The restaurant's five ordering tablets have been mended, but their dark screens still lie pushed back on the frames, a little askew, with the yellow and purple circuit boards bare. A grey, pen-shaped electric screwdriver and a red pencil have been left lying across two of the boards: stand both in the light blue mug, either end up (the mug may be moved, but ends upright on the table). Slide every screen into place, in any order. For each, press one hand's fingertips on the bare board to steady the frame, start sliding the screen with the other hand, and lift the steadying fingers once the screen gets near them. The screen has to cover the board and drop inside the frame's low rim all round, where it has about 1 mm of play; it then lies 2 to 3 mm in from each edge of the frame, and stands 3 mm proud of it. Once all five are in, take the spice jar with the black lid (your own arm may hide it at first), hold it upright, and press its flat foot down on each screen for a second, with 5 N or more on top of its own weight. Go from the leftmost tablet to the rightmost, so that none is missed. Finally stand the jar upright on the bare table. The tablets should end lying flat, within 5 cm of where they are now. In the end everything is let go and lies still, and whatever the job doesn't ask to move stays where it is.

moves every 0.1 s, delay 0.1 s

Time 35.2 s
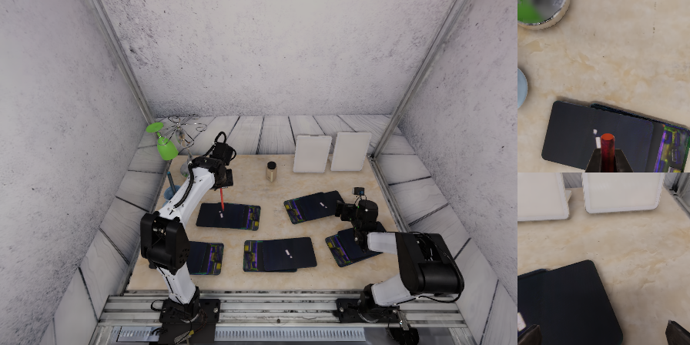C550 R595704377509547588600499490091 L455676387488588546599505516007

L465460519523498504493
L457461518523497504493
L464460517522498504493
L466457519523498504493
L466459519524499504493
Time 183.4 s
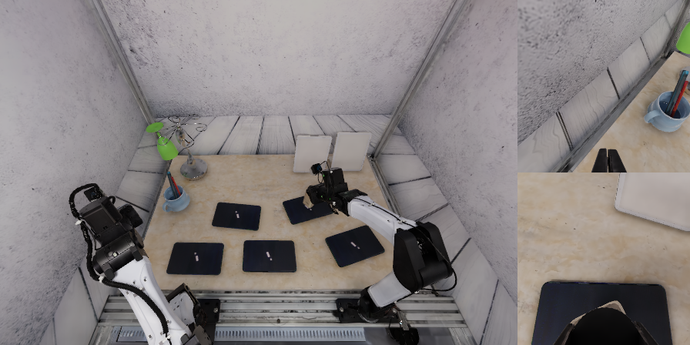C550 R554689384477571567595500533043 L389644333443553564575500566000

R523443486514509505490
R525448483514509505490
R529456481513510504490
R530462481512511504490
R532466479512511504490
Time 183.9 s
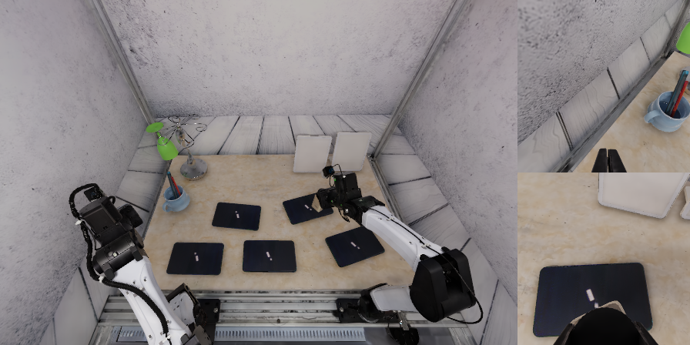C550 R561682375481570569597500526043 L389644333443553564575500566000

R524465487512509504490
R525466487513509503490
R525468485513509503490
R530472479513510503490
R525470486513508502490
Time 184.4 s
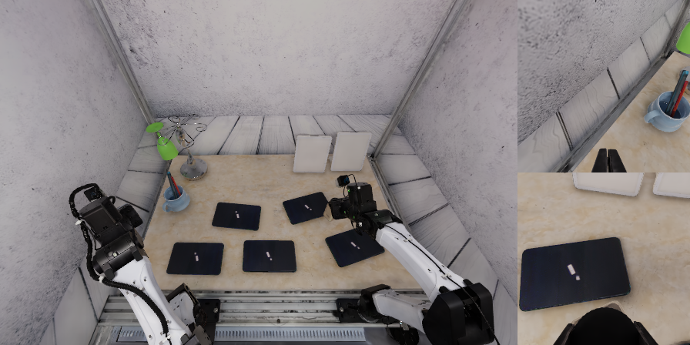C550 R573682362490571570599500514043 L389644333443553564575500566000

R525471487513508502490
R525474486513508502490
R530479480512509501490
R523477485512507501490
R521480487512506500490
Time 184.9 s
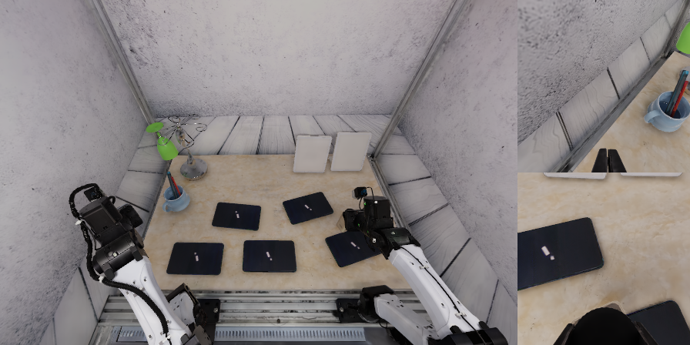C550 R584683350498571571600500502043 L389644333443553564575500566000

R521485487511505500490
R526491482511506499490
R520487487511504499490
R514493492511503499490
R512499495511503499490
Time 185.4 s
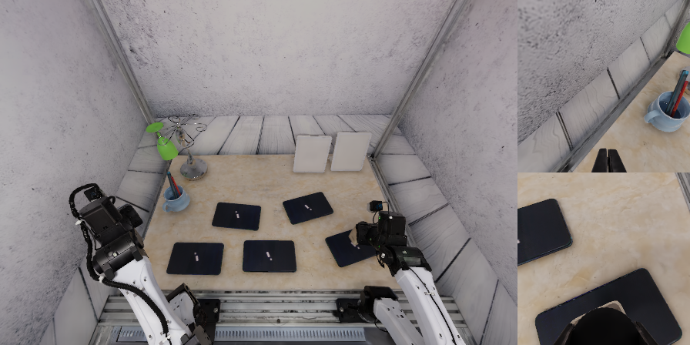C550 R594688340507571570600499490043 L389644333443553564575500566000

R509497500511502499490
R505492507511500499490
R500485514513498499490
R500484517514498499490
R500485517514499499490
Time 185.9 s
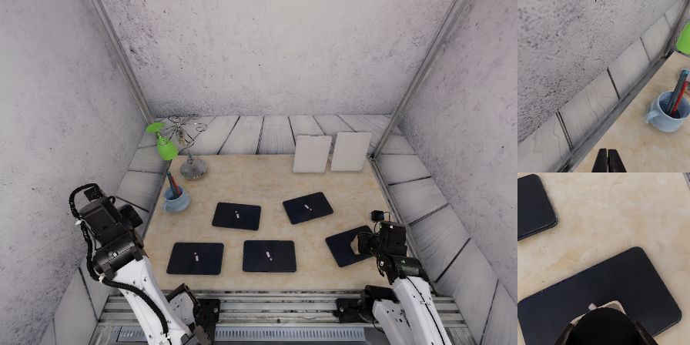C550 R596696335509574567599500487043 L389644333443553564575500566000

R498494512508498499490
R495503507502496500490
R495513497496497501490
R494522488491497501490
R493533476485498502490
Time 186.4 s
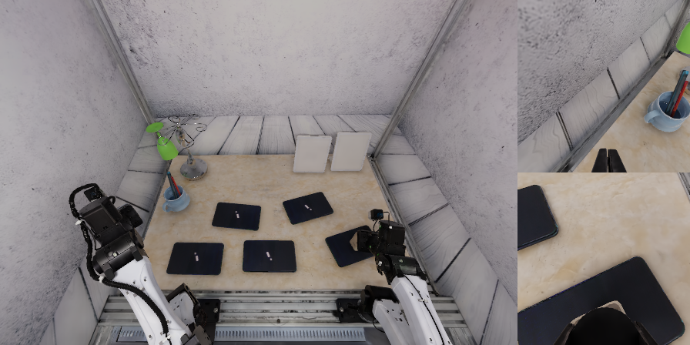C550 R596696338510571570599499487043 L389644333443553564575500566000

R492542467480498503490
R492544466479498503490
R492544466479498503490
R492543466479498503490
R492543466479497503490
R492543466479498503490
R492543466479498503490
R492543466479498503490
R492543466479498503490
R492543466479498503490
R492543466479498503490
R492543466479498503490
R492543466479498503490
R492543466479498503490
R493535473484498503490
R494526481488498502490
R495518488493498502490
R495510495497498501490
R495510495497498501490
R495511493496498501490
R495511493496498501490
R495511493496498501490
R495511493496498501490
R495511493496498502490
R495511493496498502490
R495512493496498502490
R495511493496498502490
R495511493496498502490
R495511493496498502490
R495511493496498502490
R495511493496498502490
R496500499501498501490
R497488504506498501490
R497477509510498500490
R498466514515498500490
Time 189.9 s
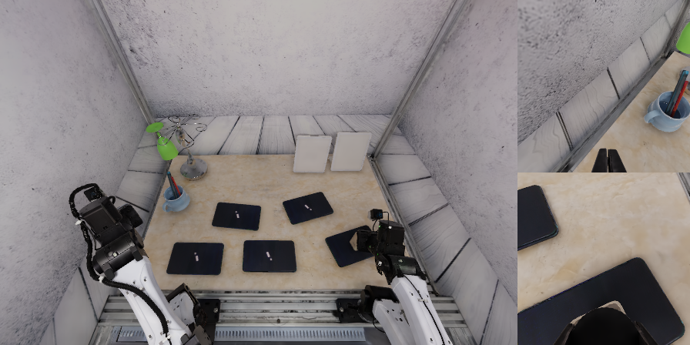C550 R596696338510571570599499487043 L389644333443553564575500566000

R498449514516498499490
R498432514516498499490
R499427519516498499490
R501428526517499499490
R502443538515499499490
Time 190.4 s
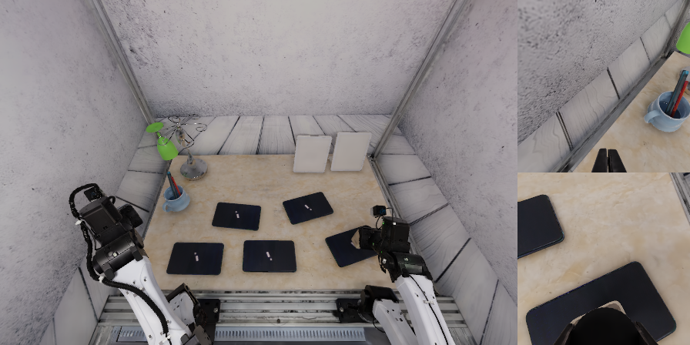C550 R596688338509570571599499488043 L389644333443553564575500566000

R503452547514499499490
R503453546516499499490
R504449554520499498490
R505446560523499498490
R505444554524499498490
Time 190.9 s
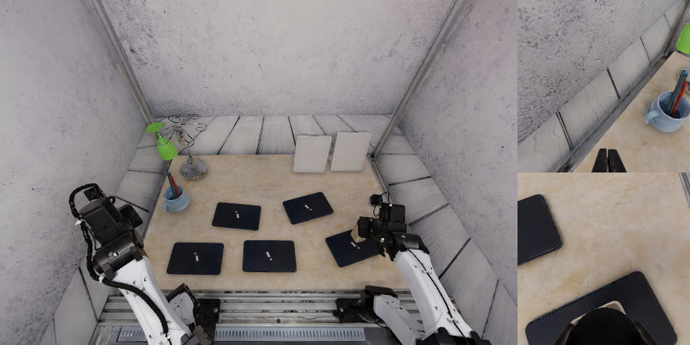C550 R597689346508577563599500488043 L389644333443553564575500566000

R505445556524499498490
R505449558523499498490
R505449553523499498490
R505453557523500498490
R505454558523500498490
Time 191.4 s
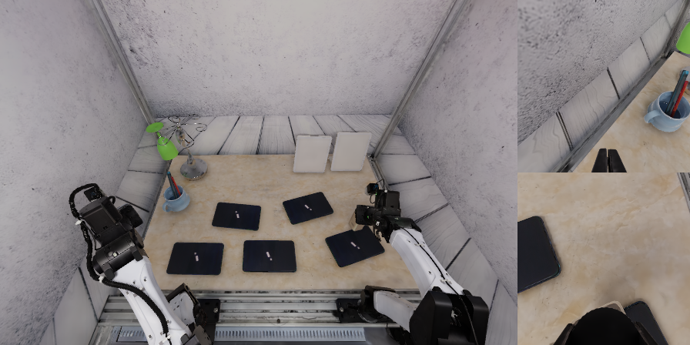C550 R599690358508577564599500488043 L389644333443553564575500566000

R506462564522500498490
R506470565521500498490
R506470558522500498490
R505471550522500498490
R504470544522500498490
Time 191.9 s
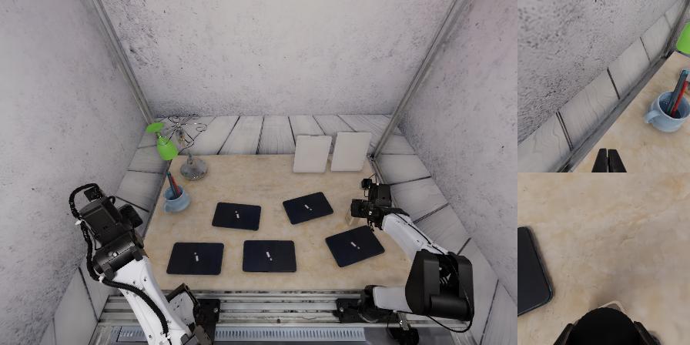C550 R600698368508578562599500488043 L389644333443553564575500566000

R504468537521500498490
R503473530518500498490
R502479523515500499490
R502482520514500499490
R502485518512500499490
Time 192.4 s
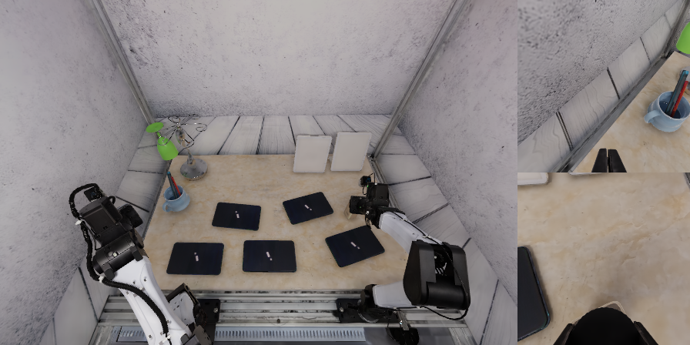C550 R601699375508573568599500488043 L389644333443553564575500566000

R501487514510500499490
R501490510507500500490
R501492506506500500490
R500494503504500500490
R500497501503500500490
